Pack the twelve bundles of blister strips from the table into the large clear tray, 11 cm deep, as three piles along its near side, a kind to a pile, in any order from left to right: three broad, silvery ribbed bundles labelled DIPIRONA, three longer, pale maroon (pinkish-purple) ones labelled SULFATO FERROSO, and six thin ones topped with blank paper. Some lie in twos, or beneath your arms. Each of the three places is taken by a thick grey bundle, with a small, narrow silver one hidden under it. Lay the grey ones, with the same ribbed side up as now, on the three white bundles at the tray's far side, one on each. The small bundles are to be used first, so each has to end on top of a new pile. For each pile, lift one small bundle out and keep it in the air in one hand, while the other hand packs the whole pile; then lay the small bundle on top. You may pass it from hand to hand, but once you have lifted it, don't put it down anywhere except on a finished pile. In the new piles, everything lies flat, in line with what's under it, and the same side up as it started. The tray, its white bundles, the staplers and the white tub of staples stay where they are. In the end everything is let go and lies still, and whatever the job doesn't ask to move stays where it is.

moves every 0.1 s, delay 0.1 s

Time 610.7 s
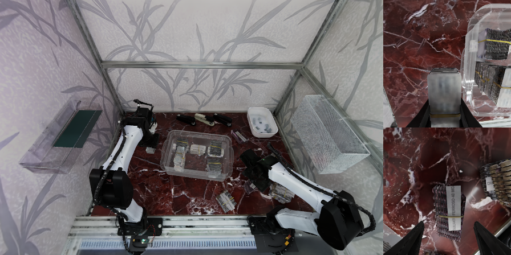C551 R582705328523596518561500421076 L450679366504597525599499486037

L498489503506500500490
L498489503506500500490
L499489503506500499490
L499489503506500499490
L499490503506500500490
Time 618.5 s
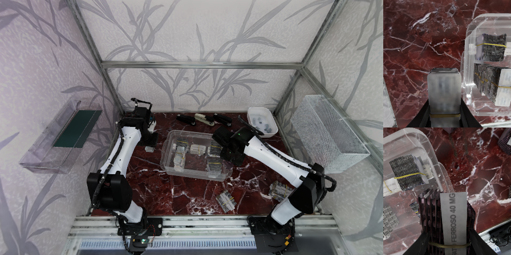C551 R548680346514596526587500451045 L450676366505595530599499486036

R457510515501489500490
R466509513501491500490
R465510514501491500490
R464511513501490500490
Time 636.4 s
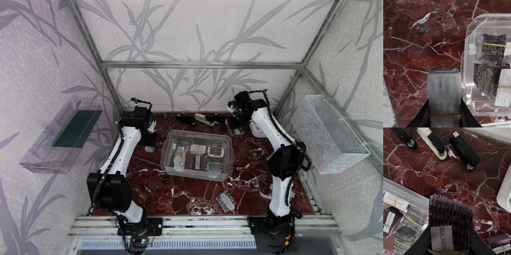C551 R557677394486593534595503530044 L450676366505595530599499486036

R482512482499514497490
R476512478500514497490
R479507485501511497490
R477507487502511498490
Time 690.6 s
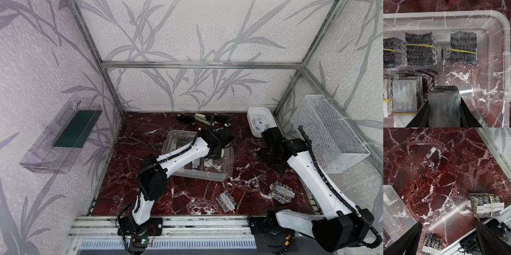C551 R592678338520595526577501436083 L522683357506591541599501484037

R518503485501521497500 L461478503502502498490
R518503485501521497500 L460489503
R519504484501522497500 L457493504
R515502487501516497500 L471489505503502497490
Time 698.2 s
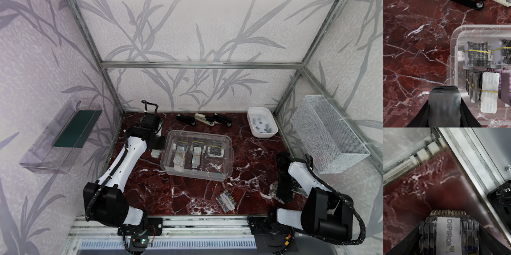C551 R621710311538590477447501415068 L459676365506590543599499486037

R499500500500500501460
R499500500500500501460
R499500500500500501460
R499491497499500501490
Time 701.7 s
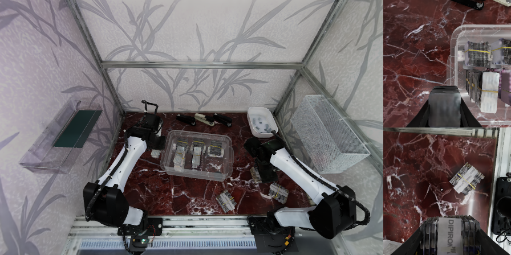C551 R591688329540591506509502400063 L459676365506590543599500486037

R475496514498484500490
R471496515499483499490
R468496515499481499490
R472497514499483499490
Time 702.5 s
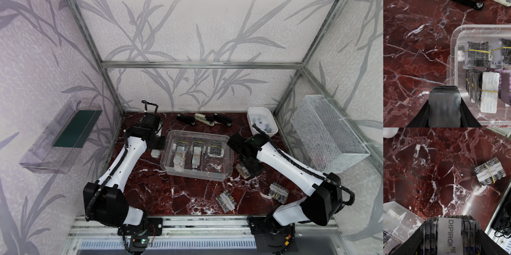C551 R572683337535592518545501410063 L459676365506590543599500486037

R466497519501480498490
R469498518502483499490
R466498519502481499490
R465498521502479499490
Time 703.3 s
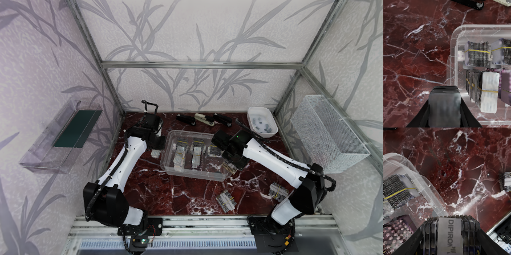C551 R554680345527592529574499433063 L459676365506590543599500486037

R468502521504481500490
R466505523504480500490
R461510525505478501490
R459515526506477503490
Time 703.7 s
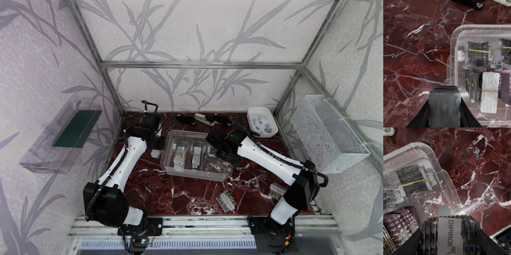C551 R546680349521592534586499448063 L459676365506590543599500486037

R463524525507478503490
R465534524506478503490
R471532518505483503490
R473537516504485503490
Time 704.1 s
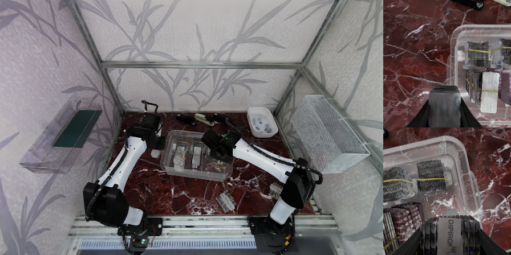C551 R538687354514591540594500467063 L459676365506590543599500486037

R475539515505486504490
R477546514505486504490
R480536512504490504490
R482533511504493504490
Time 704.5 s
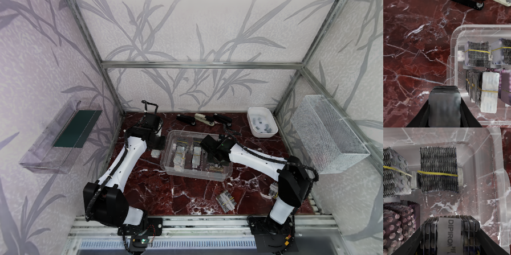C551 R536699356510590542598499479063 L459676365506590543599500486037

R483529511505495505490
R487532508504496504490
R489532506503496503490
R489523507503497504490
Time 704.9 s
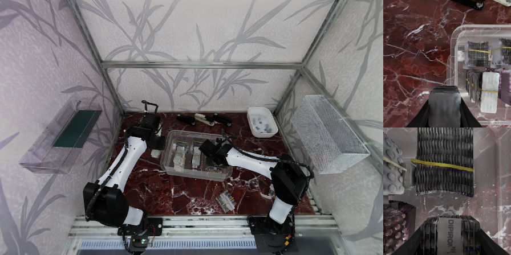C551 R535707356509590543599498484063 L459676365506590543599500486037

R489518507503498504490
R491515505502499504490
R493517504502499503490
R495518502
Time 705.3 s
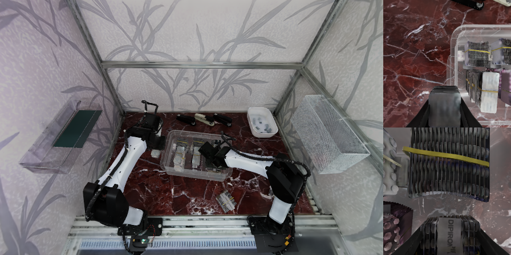C551 R534711357507590543599499485063 L459676365506590543599500486037

R495518502501500502490
R495517502
R494516502501500502490
R495514502
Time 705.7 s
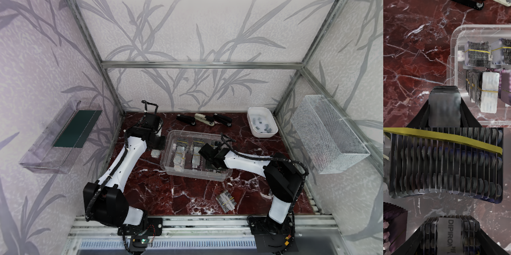C551 R534714356508590542599498485063 L459676365506590543599500486037

R494511503
R494509503
R494509503501500503490
R494509503
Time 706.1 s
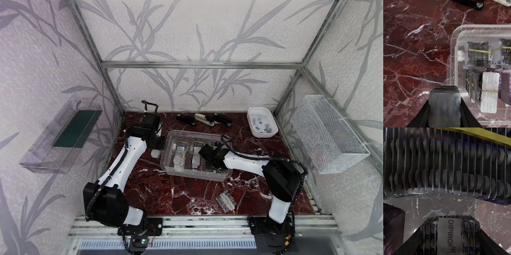C551 R535715356509590542599498485063 L459676365506590543599500486037

R494509503
R495507502
R496504502
R497501502
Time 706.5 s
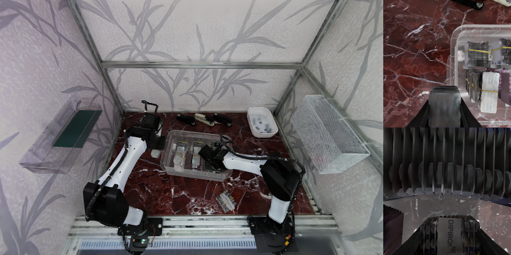C551 R534717356508590542599499485063 L459676365506590543599500486037

R498500501
hold
hold
hold
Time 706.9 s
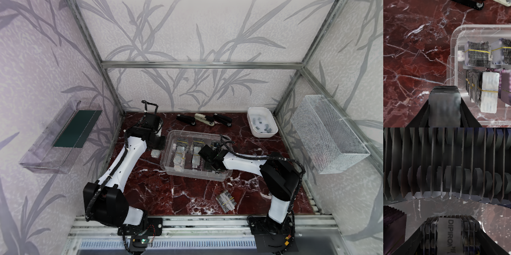C551 R533717357506590543599500485063 L459676365506590543599500486037

R501500500500500499520
R501500500500500499520
R501500500500500500517
R501500500
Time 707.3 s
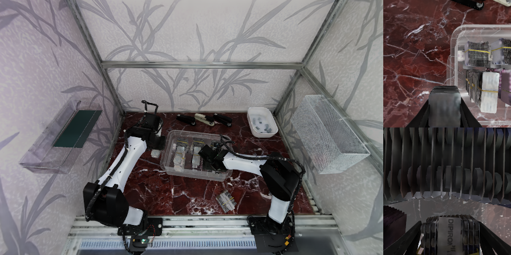C551 R533717357506590543599500485082 L459676365506590543599500486037

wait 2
R503486497499500498500
R506473494497500497500
R505458494497498497500
R502444496498497499500
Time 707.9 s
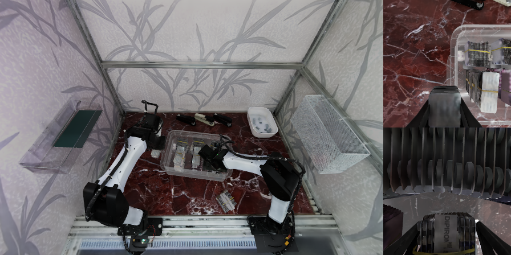C551 R534716356508591541599497485082 L459676365506590543599500486037

R502437494497493501500
R503436491495490501500
R508434487492485501500
R513432485490481502500
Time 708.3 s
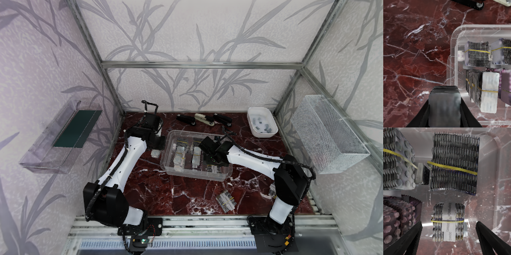C551 R532699356504592540600499491082 L459676365506590543599500486037

R521441484491479502500
R525451481492477501500
R533473476492476499500
R537487475493475499500
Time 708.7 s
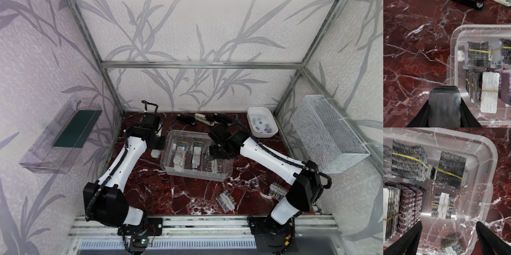C551 R538683353496594534600502508082 L459676365506590543599500486037

R535495477495478499500
R535502476495479498507
R533504477496479499507
R536507477496480499500
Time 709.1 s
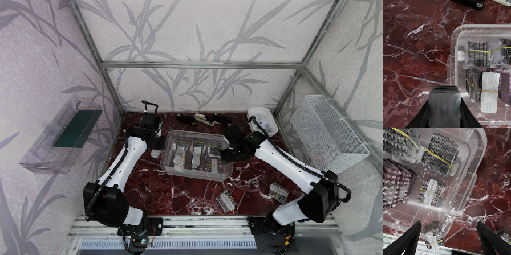C551 R550683347492596527597500525086 L459676365506590543599500486037

R525503483498484500500
R524500483498483500505
R527501482497482500505
R536504478496481499500
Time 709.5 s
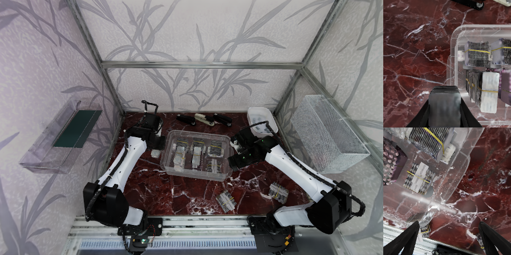C551 R560686342491597523592500538092 L459676365506590543599500486037

R527502481497484499500
R525502479497482499500
R528504479496481499500
R536507476495480499500
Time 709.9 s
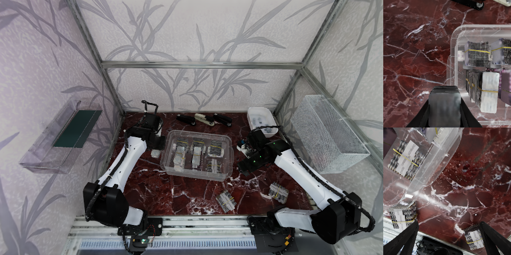C551 R571688338491598519587498549093 L459676365506590543599500486037

R525504480497483500500
R522506480497482500500
R524508479497481500500
R532512477496481499500
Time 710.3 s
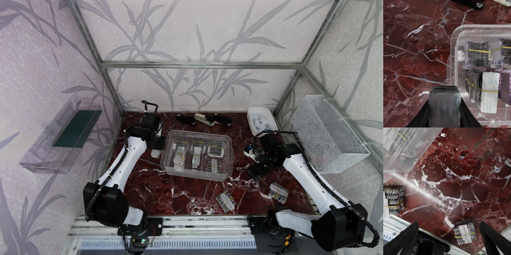C551 R582690334491598516581498559093 L459676365506590543599500486037

R522507481497484500500
R520508481498482500500
R523509480498481500500
R531513477497481499500
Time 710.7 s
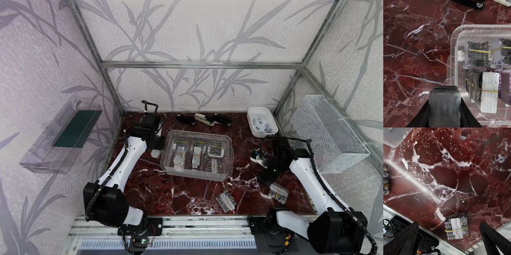C551 R592694329492599512573497568093 L459676365506590543599500486037

R521508482498483500500
R519509483498483500500
R520509484499484500500
R523511483499486500500
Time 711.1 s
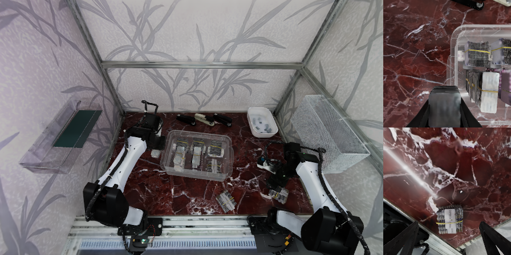C551 R601698324493599509565498576093 L459676365506590543599500486037

R520509486499486499500
R512505490500488500500
R507507491499491500500
R504509491498494501500
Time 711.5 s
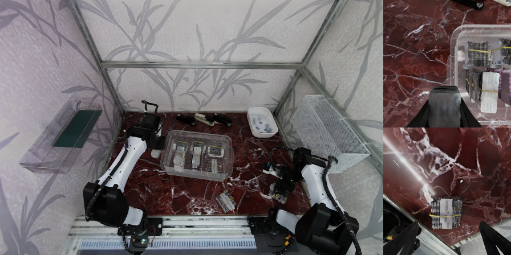C551 R609701321494600508559497580093 L459676365506590543599500486037

R503510490498496501500
R503509491498497501500
R503508492498498502500
R502507492497498502500
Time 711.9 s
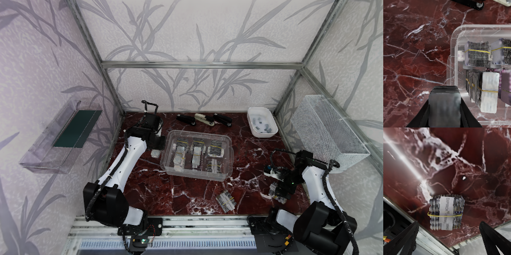C551 R610704319494600507557497582093 L459676365506590543599500486037

R502507492497499502500
R500507492497499502500
R499505492497499502500
R498503493498499502500
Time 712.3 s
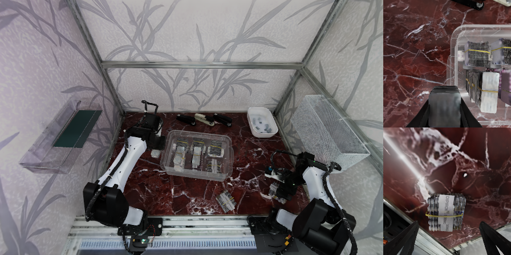C551 R612706318494600507558498582093 L459676365506590543599500486037

R497501494498499502500
R497501494498499502500
R497500494498499502500
R496501494498499502500
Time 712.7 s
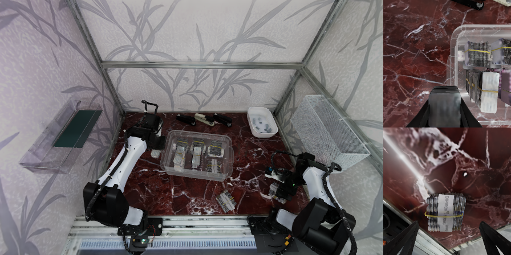C551 R612706318494600507558498582093 L459676365506590543599500486037

R496501495
R497500496
R497500496
R498499497
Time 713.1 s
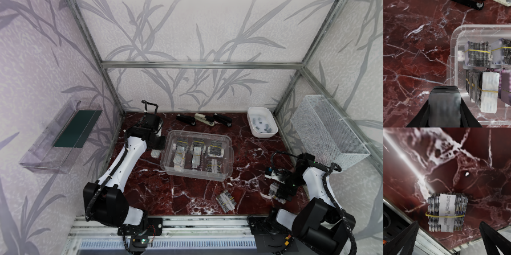C551 R612707318494600506557499582093 L459676365506590543599500486037

R498499499
hold
hold
hold
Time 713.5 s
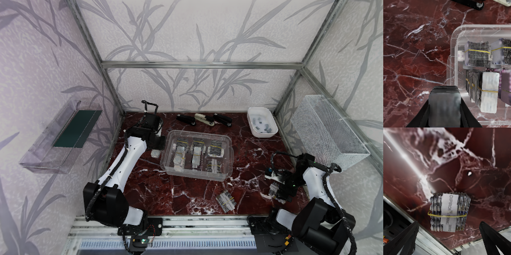C551 R612707317493600505557500582093 L459676365506590543599500486037

hold
R499508506502503499500
R499516509503505499500
R500521512503507498500
R502515512503506498500
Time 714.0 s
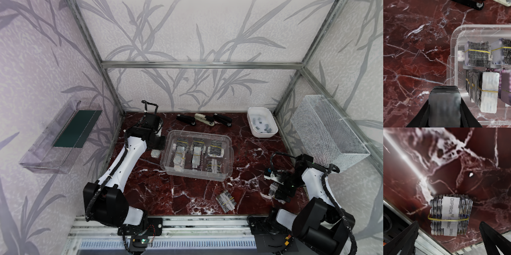C551 R611709317493600505559500581093 L459676365506590543599500486037

R503513511503504498500
R503512507502502499500
R501514503
R500513502
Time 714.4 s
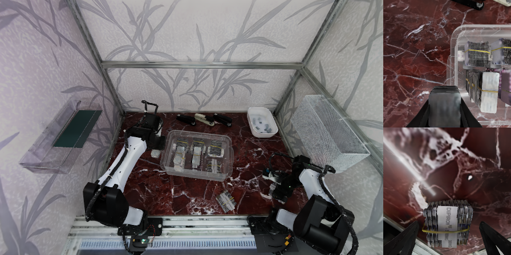C551 R611713318494600506561499579093 L459676365506590543599500486037

R500512502500500500500
R500511503
R500511503
R500509502
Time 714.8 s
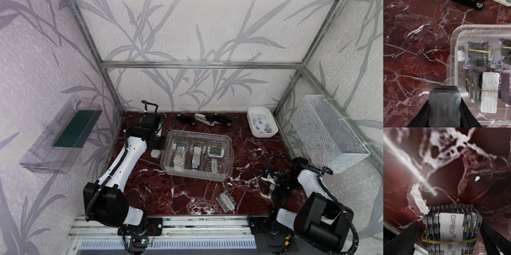C551 R610717317493600505561500579093 L459676365506590543599500486037

R500506503
R501504504
R501503504
R500503503
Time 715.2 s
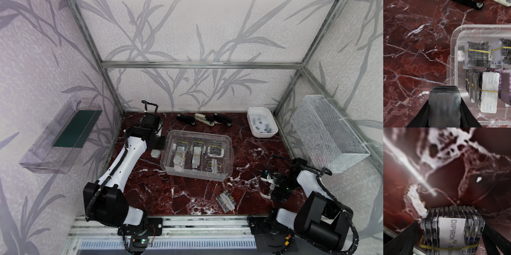C551 R610718318493600506561499579093 L459676365506590543599500486037

R500503503
R500503502
R500502501
hold
